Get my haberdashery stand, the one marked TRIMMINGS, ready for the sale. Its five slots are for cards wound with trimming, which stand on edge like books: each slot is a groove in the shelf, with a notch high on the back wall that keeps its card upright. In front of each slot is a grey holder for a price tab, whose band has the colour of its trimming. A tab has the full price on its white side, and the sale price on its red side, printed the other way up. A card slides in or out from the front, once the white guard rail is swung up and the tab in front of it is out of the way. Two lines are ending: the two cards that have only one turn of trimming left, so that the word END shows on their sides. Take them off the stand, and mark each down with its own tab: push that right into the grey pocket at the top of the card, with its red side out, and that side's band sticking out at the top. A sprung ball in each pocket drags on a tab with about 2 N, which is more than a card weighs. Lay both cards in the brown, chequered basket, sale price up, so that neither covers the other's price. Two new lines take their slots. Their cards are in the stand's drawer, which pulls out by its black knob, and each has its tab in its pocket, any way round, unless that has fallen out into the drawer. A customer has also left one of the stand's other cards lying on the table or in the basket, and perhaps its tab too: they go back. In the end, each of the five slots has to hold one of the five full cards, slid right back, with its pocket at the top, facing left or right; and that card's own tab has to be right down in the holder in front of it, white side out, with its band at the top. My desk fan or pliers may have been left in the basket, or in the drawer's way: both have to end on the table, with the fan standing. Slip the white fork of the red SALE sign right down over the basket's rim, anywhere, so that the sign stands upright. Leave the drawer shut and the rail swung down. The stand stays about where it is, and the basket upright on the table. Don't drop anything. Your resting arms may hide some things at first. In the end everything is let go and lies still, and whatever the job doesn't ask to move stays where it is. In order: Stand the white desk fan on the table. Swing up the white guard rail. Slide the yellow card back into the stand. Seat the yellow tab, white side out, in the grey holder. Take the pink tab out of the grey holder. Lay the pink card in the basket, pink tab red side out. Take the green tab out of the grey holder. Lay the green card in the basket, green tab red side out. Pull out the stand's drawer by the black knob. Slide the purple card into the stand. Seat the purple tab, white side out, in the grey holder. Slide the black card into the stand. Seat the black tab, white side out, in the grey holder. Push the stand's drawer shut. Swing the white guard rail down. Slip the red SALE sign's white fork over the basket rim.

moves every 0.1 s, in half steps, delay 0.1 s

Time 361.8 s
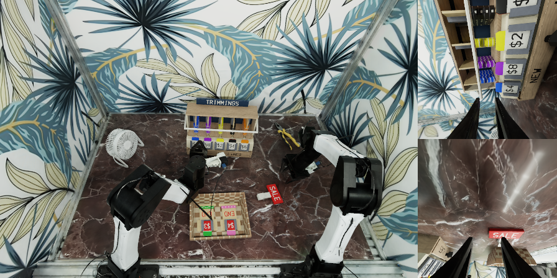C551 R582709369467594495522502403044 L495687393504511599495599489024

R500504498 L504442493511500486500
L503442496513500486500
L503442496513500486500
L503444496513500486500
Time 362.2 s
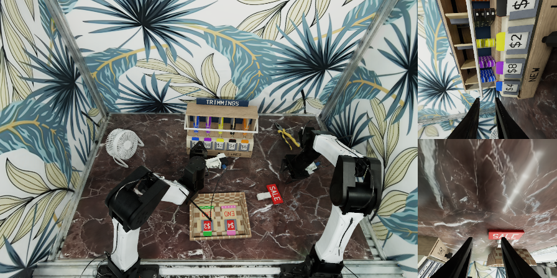C551 R582709369467594494522502402044 L495687392504511599494599489024

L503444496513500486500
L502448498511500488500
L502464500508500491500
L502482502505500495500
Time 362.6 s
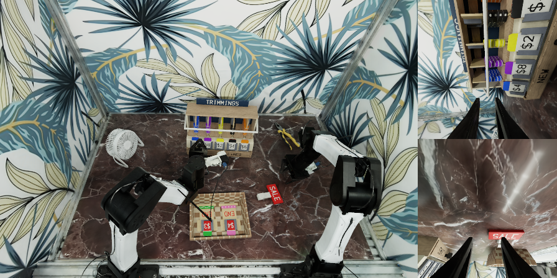C551 R582709369467594494522502402044 L495680392505507600499600493024

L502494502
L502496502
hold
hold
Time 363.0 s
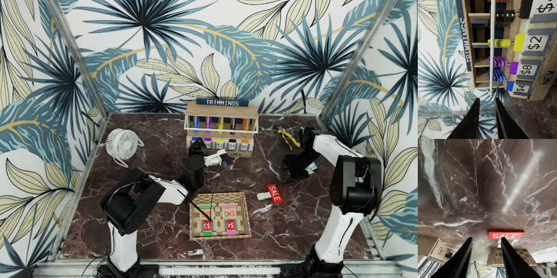C551 R582709369467594494522502402044 L495679392505505600500600495024

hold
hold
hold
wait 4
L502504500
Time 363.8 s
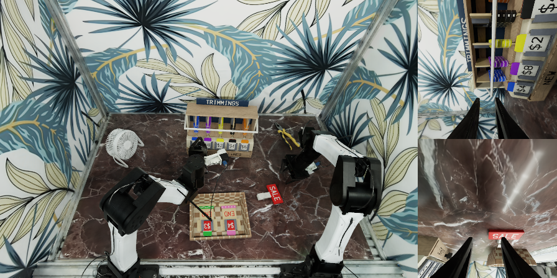C551 R582709369467594494522501402044 L495679392505505600500600495024

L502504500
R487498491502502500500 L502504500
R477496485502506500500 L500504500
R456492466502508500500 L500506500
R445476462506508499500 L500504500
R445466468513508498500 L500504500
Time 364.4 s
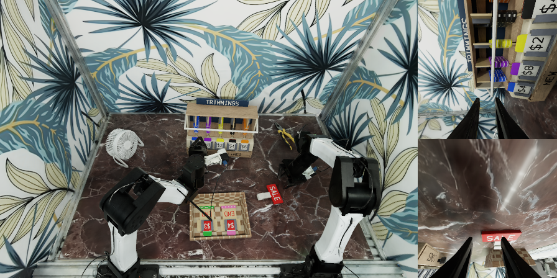C551 R577712362467594489522496402044 L495679392505505600500600495024

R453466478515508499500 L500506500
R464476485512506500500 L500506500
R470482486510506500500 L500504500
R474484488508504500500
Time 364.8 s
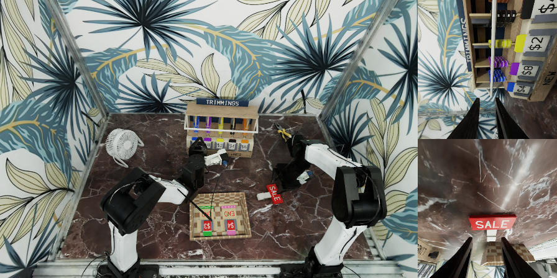C551 R571709357468594491521498402044 L495679392505505600500600495024

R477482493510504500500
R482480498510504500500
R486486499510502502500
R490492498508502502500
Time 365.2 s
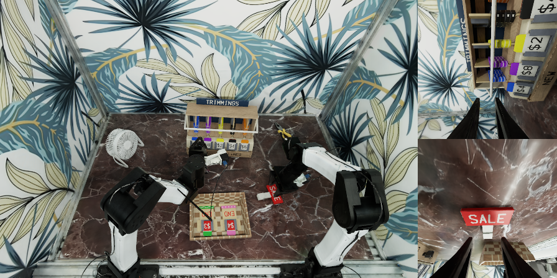C551 R567709354468594492521498402044 L495679392505505600500600495024

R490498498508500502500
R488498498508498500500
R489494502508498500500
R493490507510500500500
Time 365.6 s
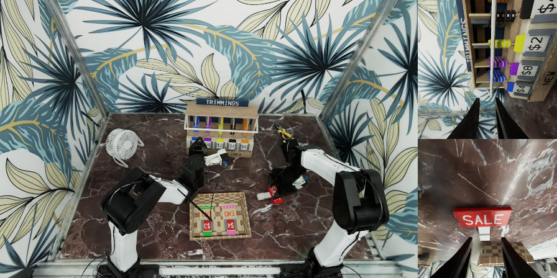C551 R566710352468594490522497402044 L495679392505505600500600495024

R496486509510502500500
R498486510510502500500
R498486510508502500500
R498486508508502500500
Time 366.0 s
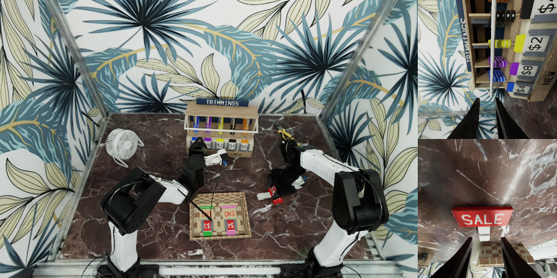C551 R566710352468594491522498402044 L495679392505505600500600495024

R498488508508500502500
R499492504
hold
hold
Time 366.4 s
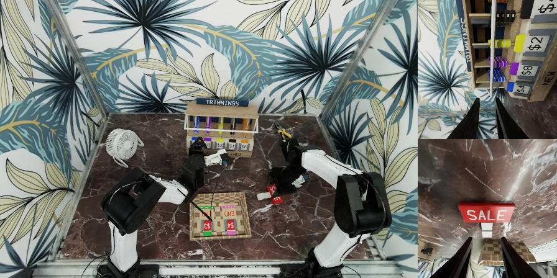C551 R566709353467594494522502402044 L495679392505505600500600495024

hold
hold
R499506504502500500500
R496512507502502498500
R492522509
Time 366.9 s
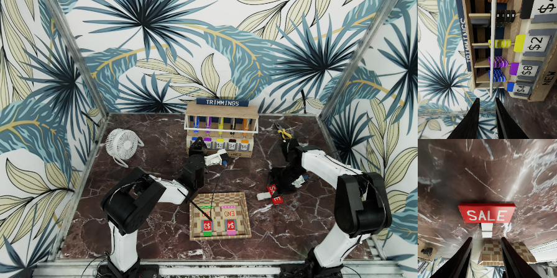C551 R566709353467594495522502402044 L495679392505505600500600495024

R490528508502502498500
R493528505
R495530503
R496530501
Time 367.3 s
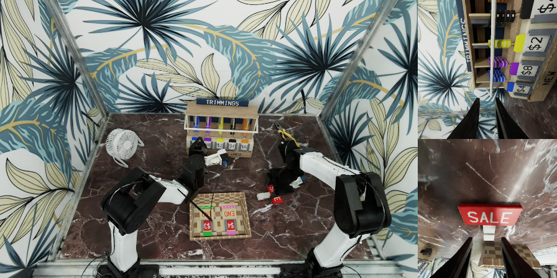C551 R564711354467594497521505402044 L495679392505505600500600495024

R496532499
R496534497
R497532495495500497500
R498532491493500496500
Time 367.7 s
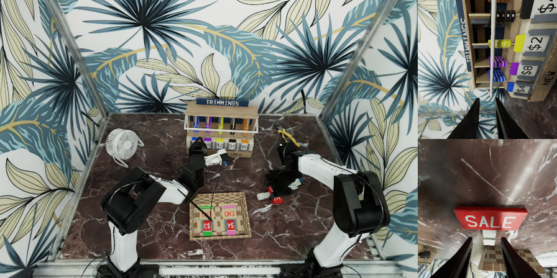C551 R563713353467594498521505402044 L495679392505505600500600495024

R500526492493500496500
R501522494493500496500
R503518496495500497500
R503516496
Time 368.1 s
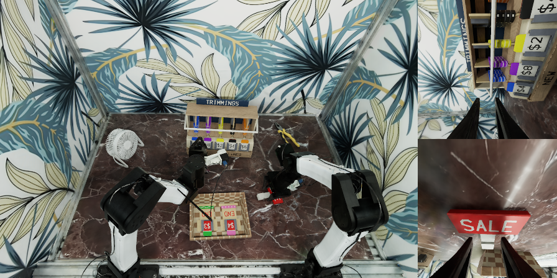C551 R563715353467594496522504402044 L495679392505505600500600495024

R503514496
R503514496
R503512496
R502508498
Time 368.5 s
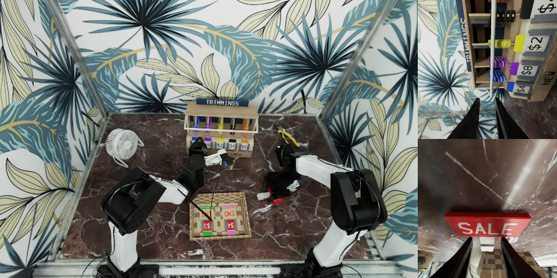C551 R563716352467594495522502402044 L495679392505505600500600495024

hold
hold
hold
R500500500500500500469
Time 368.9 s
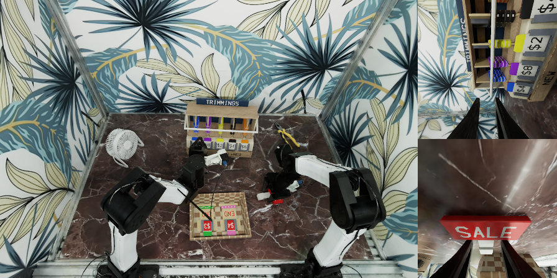C551 R563717352468595494522502402044 L495679392505505600500600495024

R500500500500500500469
R500500500500500500483
R500500500500500500493
R498500500500500500493
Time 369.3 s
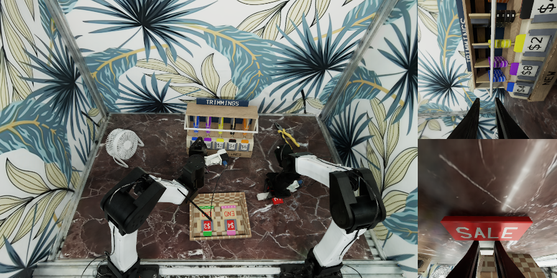C551 R563717352468595494522502402021 L495679392505505600500600495024

R500500500500500500493
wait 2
R501486494498500500490
R502472488496498499490
R499450496504492501490
R495428505516486503490
R490428510532476504490
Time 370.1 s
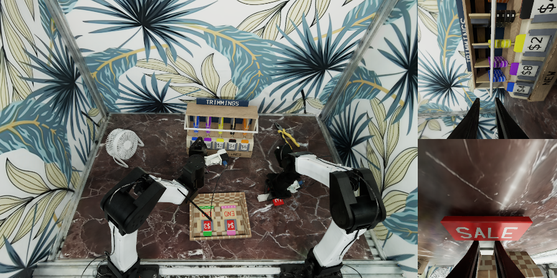C551 R563715351469595492523500403021 L495679392505505600500600495024

R487440505540468506490
R486458497542462507490
R487474491542458505490
R486476497544458505490
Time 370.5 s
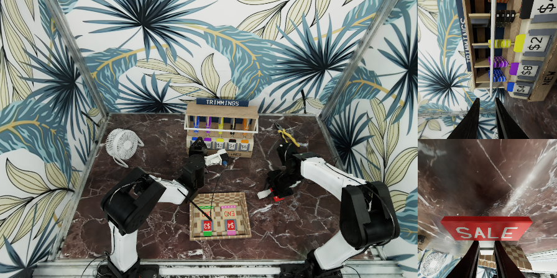C551 R561708350466594503535515408021 L495679392505505600500600495024

R483472503548456506490
R482468507550456506490
R480468506551456509490
R478468506551456509490
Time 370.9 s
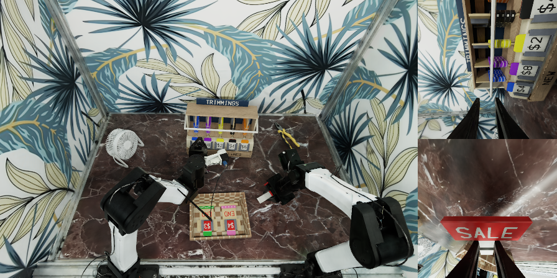C551 R560706346464592512552531420021 L495679392505505600500600495024

R478468506551456509490
R474466507551454510490
R472464507553454511490
R472462507553452511490
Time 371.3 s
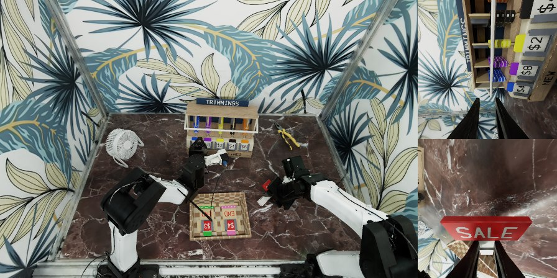C551 R559705344458588523566547441021 L495679392505505600500600495024

R470462506555452511490
R470460506555452511490
R471460504554452513490
R470458506554452513490
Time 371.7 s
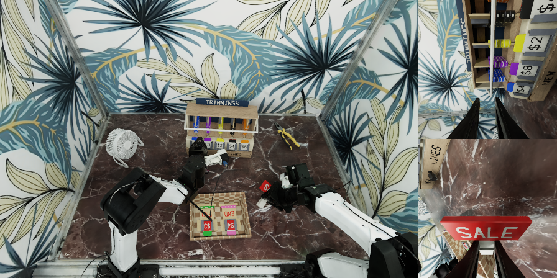C551 R557703341451582530573557463021 L495679392505505600500600495024

R470456506556452514490
R470456506557452512490
R473454505557454512490
R473452505557452512490
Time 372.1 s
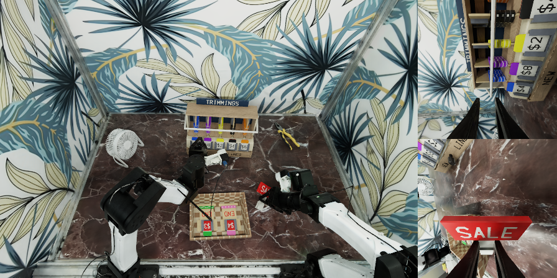C551 R554702339442574533576564490021 L495679392505505600500600495024

R473452503558452514490
R473454501558452514490
R472454498558452514490
R472450498559452512490
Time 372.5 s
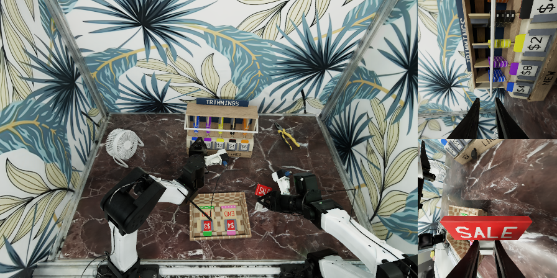C551 R552700337432565534573566517021 L495679392505505600500600495024

R470450496561450512490
R473450494561450512490
R473452492560450514490
R473452490560450514490
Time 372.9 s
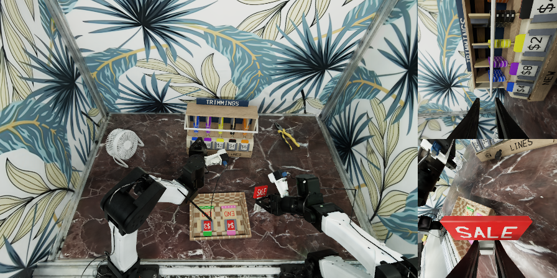C551 R550698336424556531564562544021 L495679392505505600500600495024

R474452488560450514490
R474456487558450514490
R477458485558450514490
R477460485558450514490
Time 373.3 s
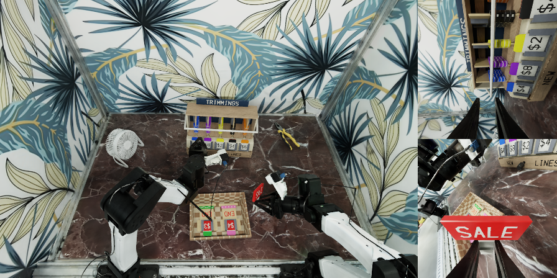C551 R548695334416547526551553568021 L495679392505505600500600495024

R477458483558452514490
R477456483558452514490
R479452485560452514490
R480450488560450516490
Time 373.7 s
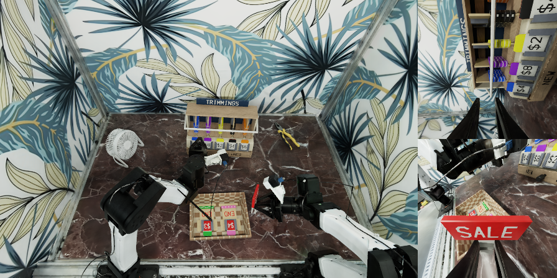C551 R545694331410540515531537588021 L495679392505505600500600495024

R480448488558450516490
R481452484556450516490
R482454480556452518490
R482468476549456518490
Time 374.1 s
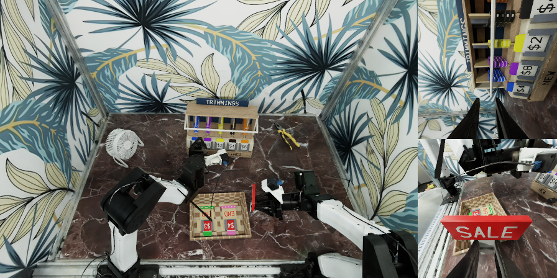C551 R543691331407536504510516598021 L495679392505505600500600495024

R484480476543460517490
R486482479533468517490
R491482486523480515490
R493482493515488515490
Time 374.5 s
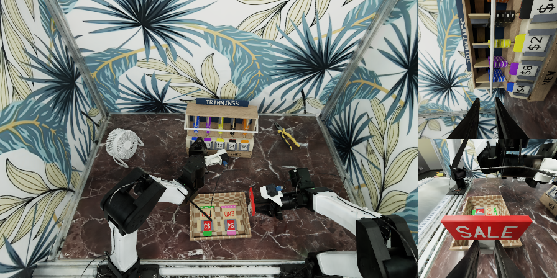C551 R542693328406534496497504600021 L495679392505505600500600495024

R493484494507492514490
R495492495502494513490
R495494495500496512490
R495488495502496513490
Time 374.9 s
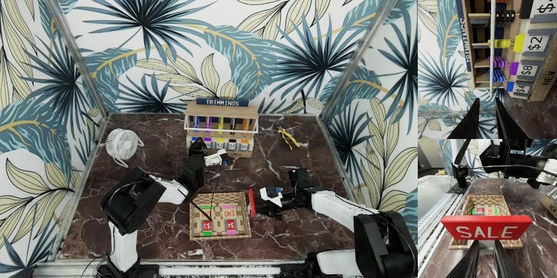C551 R542694328406534494495502600021 L495679392505505600500600495024

R495484493503496513490
R495480495503496513490
R495480493502496513490
R495480493502496513490
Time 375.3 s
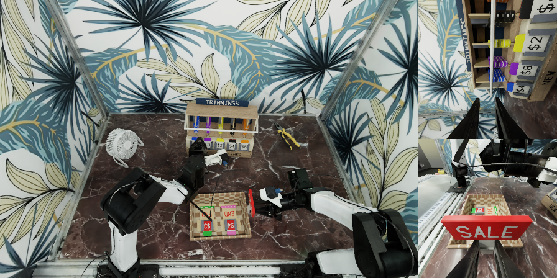C551 R542695329406534495495501600021 L495679392505505600500600495024

R495480493500496512490
R495482493500496510490
R497486495500498508490
R498490498
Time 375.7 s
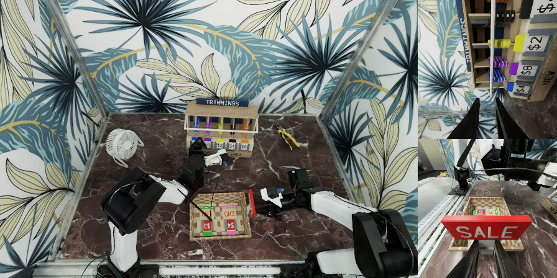C551 R542694328405530493493501600021 L495679392505505600500600495024

R500494498
hold
hold
hold
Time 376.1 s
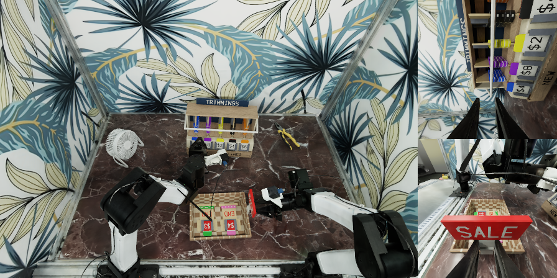C551 R541693328404528493493501600021 L495679392505505600500600495024

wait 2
R499506504502500498490
R497508505
R494514507504500501490
R495520505
R495520503
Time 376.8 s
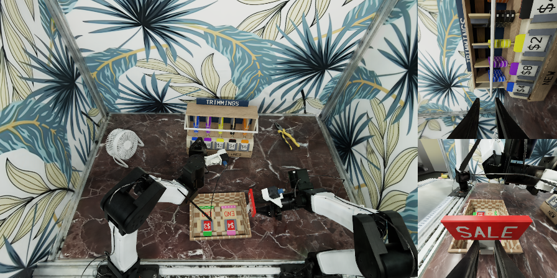C551 R541693328404528494493499600021 L495679392505505600500600495024

R494518501498500500490
R495518497496500497490
R496516497
R498512500
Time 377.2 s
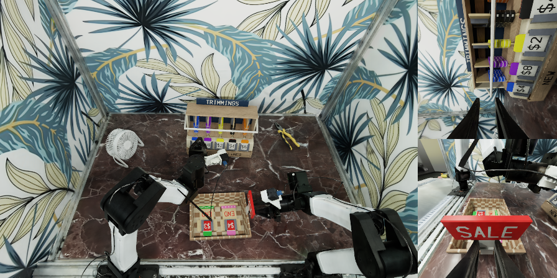C551 R541695327404528494493499600021 L495679392505505600500600495024

R497510504
R497510504
R500510502
R500512502
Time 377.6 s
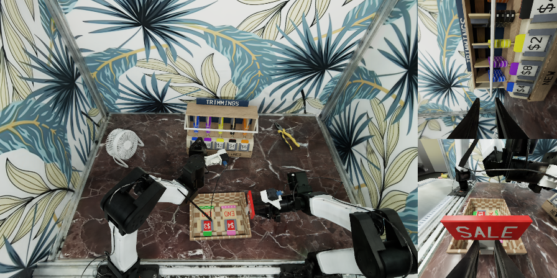C551 R541695327404528494493499600021 L495679392505505600500600495024

R500510502
R500506502
R500504502
R500502502
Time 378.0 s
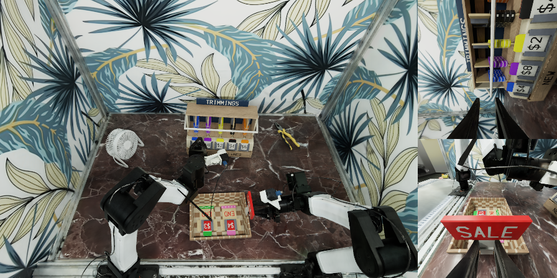C551 R541696327404528493493501600021 L495679392505505600500600495024

R500502502
hold
hold
hold
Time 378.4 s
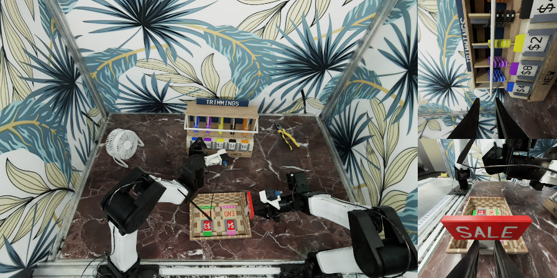C551 R541696327404529493493500600021 L495679392505505600500600495024

hold
R498500500
R494500499
R496500499
hold
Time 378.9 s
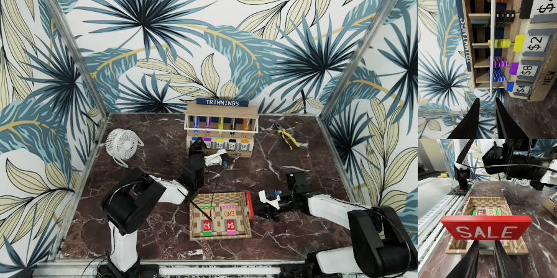C551 R540696327405529493493501600021 L495679392505505600500600495024

hold
hold
hold
R500500502502500502490
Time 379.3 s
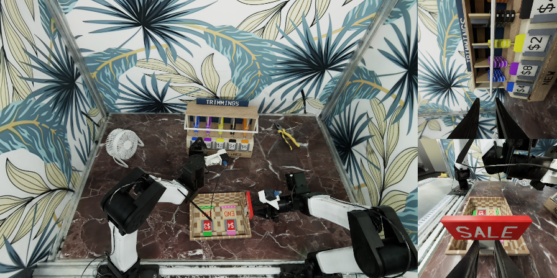C551 R540697327405529493493501600021 L495679392505505600500600495024

R499504504504500503490
R499508504
R499512504504500503490
R500518502
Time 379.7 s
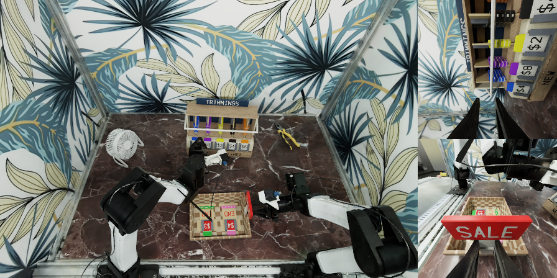C551 R540697328404528494493499600021 L495679392505505600500600495024

R500520502
R502520500
R502526500
R504532499497504495490
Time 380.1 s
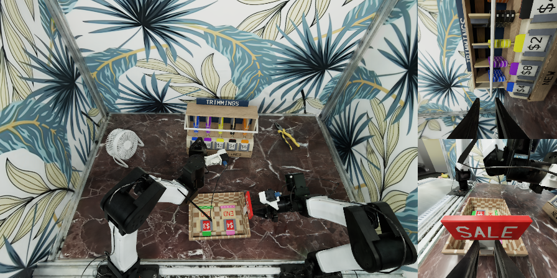C551 R539697328403525493492496600021 L495679392505505600500600495024

R504536499495504493490
R505540497493504493490
R505544495490504490490
R505544495488506487490
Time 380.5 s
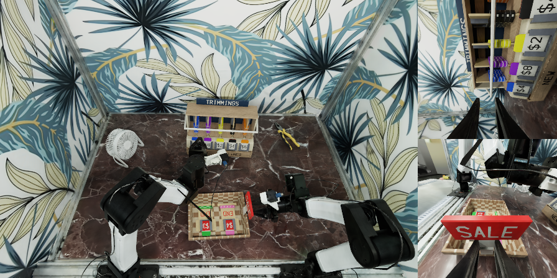C551 R539697328403521492491494599021 L495679392505505600500600495024

R505544495489506485490
R505544495489508483490
R507544495489508483490
R507544495489508483490
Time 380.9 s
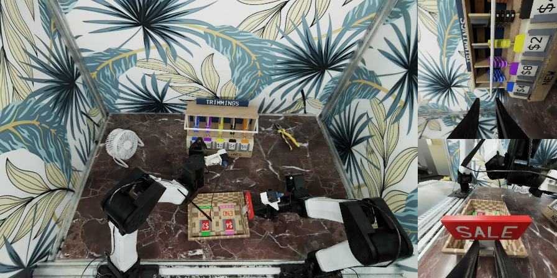C551 R539697328402520492490494599021 L495679392505505600500600495024

R507544495487508483490
R507544495487508483490
R507544495488508481490
R507544495488508481490
R507544495487508483490
R507544497489508483490
R507542497489506483490
R505542497490506482490
R500500500500500500490
